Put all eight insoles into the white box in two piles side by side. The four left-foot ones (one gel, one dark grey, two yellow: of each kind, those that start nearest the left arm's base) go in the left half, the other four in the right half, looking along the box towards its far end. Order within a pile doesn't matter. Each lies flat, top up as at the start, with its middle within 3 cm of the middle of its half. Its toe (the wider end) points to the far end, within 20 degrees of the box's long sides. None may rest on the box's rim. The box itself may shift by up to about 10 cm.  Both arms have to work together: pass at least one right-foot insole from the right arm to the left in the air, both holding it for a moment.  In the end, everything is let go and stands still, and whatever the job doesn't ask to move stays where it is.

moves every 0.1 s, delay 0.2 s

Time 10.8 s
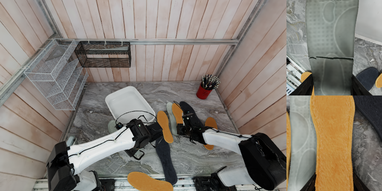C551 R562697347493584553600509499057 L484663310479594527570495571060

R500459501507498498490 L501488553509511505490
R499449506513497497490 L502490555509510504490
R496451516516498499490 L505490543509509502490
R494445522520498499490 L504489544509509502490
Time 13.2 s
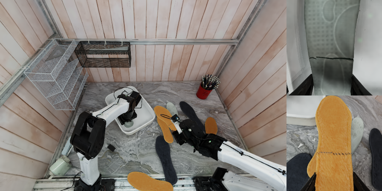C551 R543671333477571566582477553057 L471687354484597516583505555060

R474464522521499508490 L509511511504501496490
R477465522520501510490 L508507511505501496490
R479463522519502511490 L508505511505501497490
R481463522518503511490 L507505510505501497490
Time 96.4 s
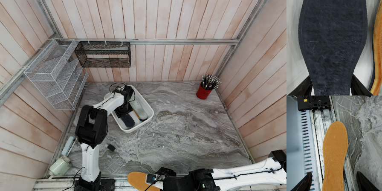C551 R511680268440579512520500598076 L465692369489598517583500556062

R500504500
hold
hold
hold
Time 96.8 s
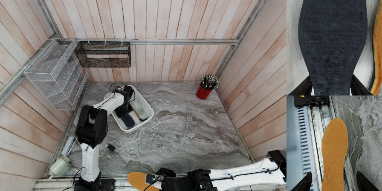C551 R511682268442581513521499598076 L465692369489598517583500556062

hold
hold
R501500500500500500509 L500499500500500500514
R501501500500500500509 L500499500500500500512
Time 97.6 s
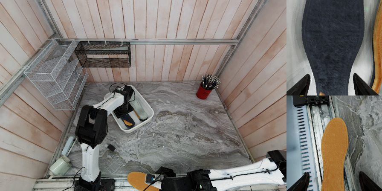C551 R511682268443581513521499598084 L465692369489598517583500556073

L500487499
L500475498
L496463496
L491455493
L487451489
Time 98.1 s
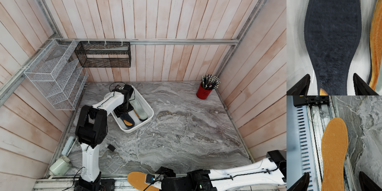C551 R511682268443581513521499598084 L465688370488598517583500556073

L481447486501501500500
L476446484
L475451482501503500500
L470462478501505500500
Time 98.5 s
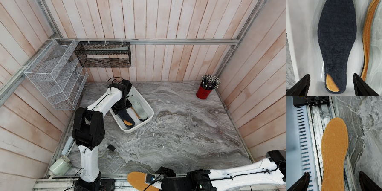C551 R511682268443581513521499598084 L461676368488598517582500557073

L466472474501506500500
L464480472501507500500
L463486471501508500500
L465490473502509499500
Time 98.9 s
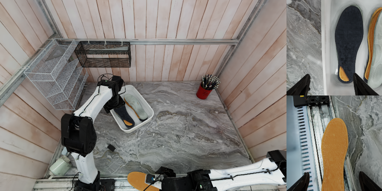C551 R511682268442581513521499598084 L450666362487598518583501555073

L466492476503510499500
R499510499 L467492479504510498500
R498520499 L468492480505511498500
R497528498500501499500 L469492480505511498500
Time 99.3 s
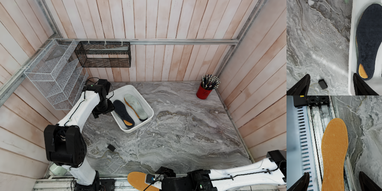C551 R511682268442581513521499598084 L437665352487598517586503552073

R496529499 L469493480505511498500
R494523499 L469493481505512498500
R493518500500501503500 L471494482505512499500
R493512500500501504500 L482495488505511499500
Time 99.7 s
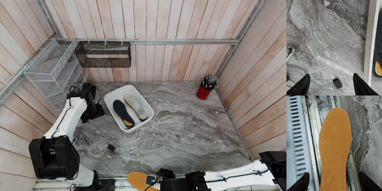C551 R512691268445583513521498598084 L425664344488598518588502547073

R494511500 L487495491505510499500
R494509499 L489495493505509498500
R495510500 L488496493505508498500
R497510500 L489495493505507499500
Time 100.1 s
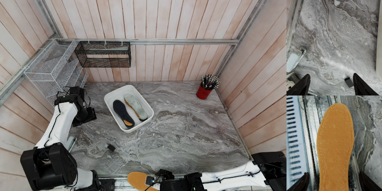C551 R511694268443581514522499598084 L417663340489598519591502542073

R498509500 L494495495505507499500
R498508500 L496496497505506499500
R498508500 L496496497505505498500
R499508500 L496496498505505498500
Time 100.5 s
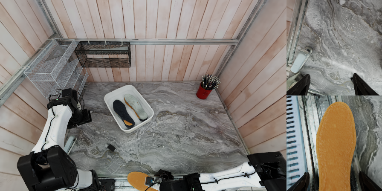C551 R511696267443581514522499598084 L413663337489598519592502539073

R499509500 L496496498505504499500
R499508500 L497496498505504499500
R499507500 L500496499505504499500
R500506500 L501496500505504499500
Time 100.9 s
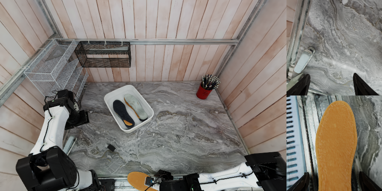C551 R510697267442581514522499598084 L410663336490598519593502538073

R500505500 L503496502505503498500
R501506500 L503496502505503498500
R501505500 L503496502505502498500
R501505500 L503496502505502499500
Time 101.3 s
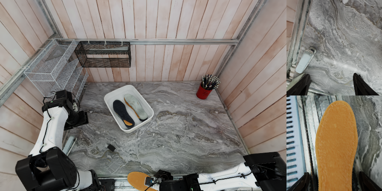C551 R510698267442580514522499598084 L410663335490598520593502537073

R501503500 L503497502504502499500
R502503500 L502498502503501499500
R503503500 L501500502
R503503500
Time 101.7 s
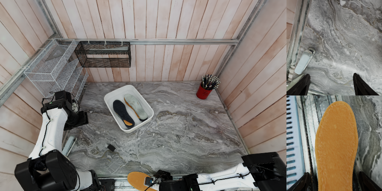C551 R510698267441580514522499597084 L411662336492597523594499535073

R503503500
R503503500
R503503500
R503503500
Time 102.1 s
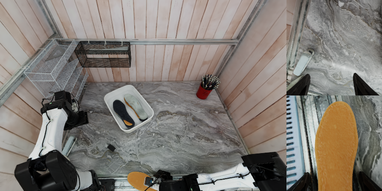C551 R510698267441580514522499597084 L411662336492597524594499535073

R503503500
R503503500500500498460
R502503500500500498460
R502502499499499498460
R501501499499499499460
R501501499499499499460
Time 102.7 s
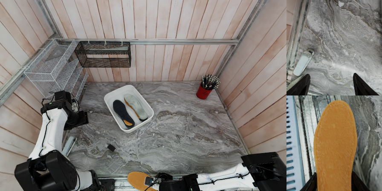C551 R510698268442580515523498597057 L411662336492597524594499535073

R501501498499499499460
R501489498
R501477498
R499458501
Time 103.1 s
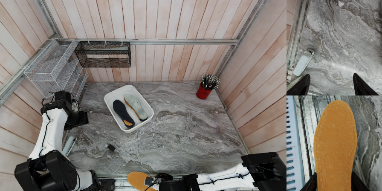C551 R510698268442580515523498597057 L411662336492597524594499535073

R495441505500501501490
R483431521501505504490
R477431536502508505490
R476439549503511504490
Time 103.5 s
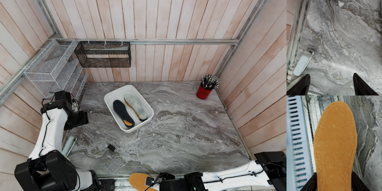C551 R510687267446583511521501598057 L411662336492597524594499535073

R476443552503510503490
R471446552504510503490
R467448552504510503490
R467455547504509504490
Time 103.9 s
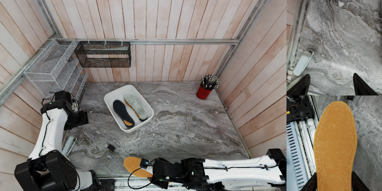C551 R503672283448583519535500594057 L411662336492597524594499535073

R469461543504508505490
R471466541504508506490
R478472530505506506490
R476472532505506507490
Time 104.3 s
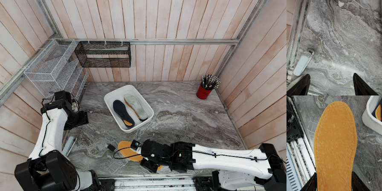C551 R495664296451584524544500590057 L411662336492597524594499535073

R473472535506507507490
R466470544506509508490
R472472537506508508490
R475473537506508508490
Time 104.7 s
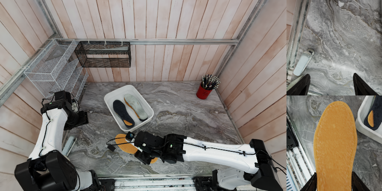C551 R489662304453584526549500587057 L411662336492597524594499535073

R476474540506509508490
R471474548507510508490
R476476540507509508490
R478477540507509508490
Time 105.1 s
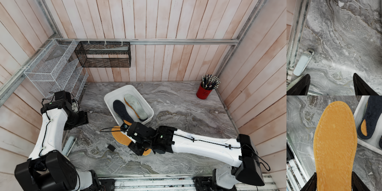C551 R482661314454584529554501584057 L411662336492597524594499535073

R479478543507510508490
R475476553507512509490
R481477545507511508490
R484480545507511507490
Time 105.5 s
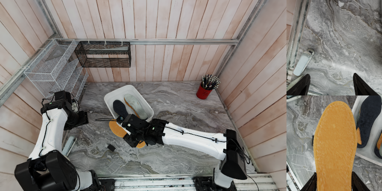C551 R477661324454583533559501580057 L411662336492597524594499535073

R485481545507510507490
R481482553508511508490
R486482545508510507490
R489483546508511507490
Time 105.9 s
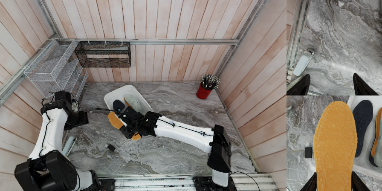C551 R472662334456582536565501576057 L411662336492597524594499535073

R489483547508511507490
R486484555508512507490
R490484547508511507490
R495487547508511506490
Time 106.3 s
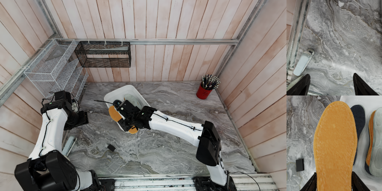C551 R470664345458581540571502571057 L411662336492597524594499535073

R497489546508511505490
R493488554509512507490
R495486546508510506490
R495497540507509504490
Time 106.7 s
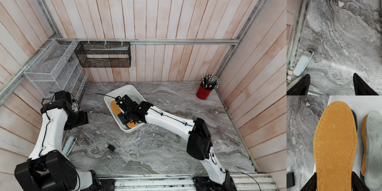C551 R468667356460580544576502565057 L411662336492597524594499535073

R492504535506508502490
R489506532506508502490
R489514524504507501490
R492515518504506500490
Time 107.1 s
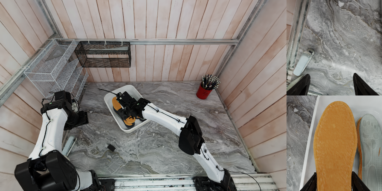C551 R467674365463581546579501561057 L411662336492597524594499535073

R494505516505505501490
R494499516506504503490
R494496515507504504490
R494489516508504505490
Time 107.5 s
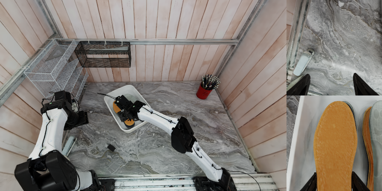C551 R466685365468585543580500560057 L411662336492597524594499535073

R494494516507504504490
R495497515507504504490
R495499515507504504490
R494496515507503504490
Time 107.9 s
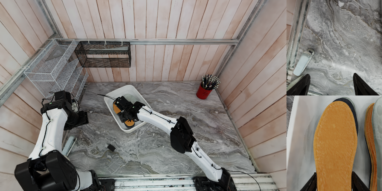C551 R466687365468585543580500560057 L411662336492597524594499535073

R494494516508503504490
R493493517508503504490
R494495516508503504490
R494497516507503504490
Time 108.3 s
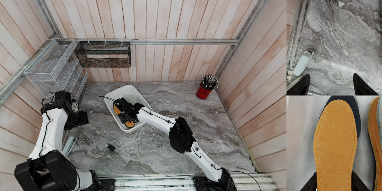C551 R466690365469585542580500560057 L411662336492597524594499535073

R495498515507503503490
R495495515507503504490
R496494515507503503490
R496494514507503503490
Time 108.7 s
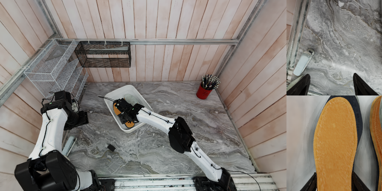C551 R466691366468585543580500560057 L411662336492597524594499535073

R497494513506503502490
R497494513506503502490
R497494513506503502490
R498494512506503502490
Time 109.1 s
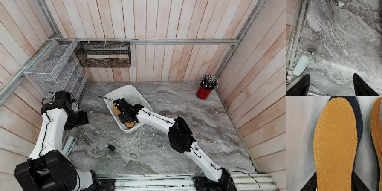C551 R465691366468584543580500559057 L411662336492597524594499535073

R498493511505503502490
R499493508503502502490
R499494505
R499494503
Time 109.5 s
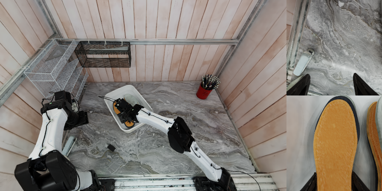C551 R465691368469582547582498558057 L411662336492597524594499535073

R498494502
R498494501
R498495500
R498496500
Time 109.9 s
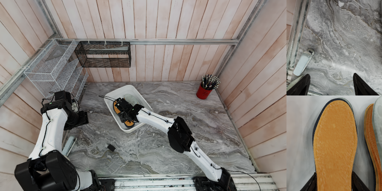C551 R465691369468582548582498557057 L411662336492597524594499535073

R499497499
R499497499
R500498499
R500498499
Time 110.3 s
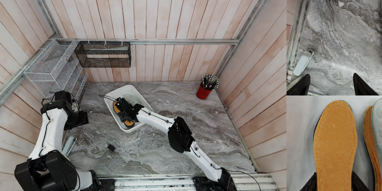C551 R465690369468581548582499557057 L411662336492597524594499535073

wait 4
R500499499500500500514
R500499499500500500512
R500499499500500500511
hold
hold
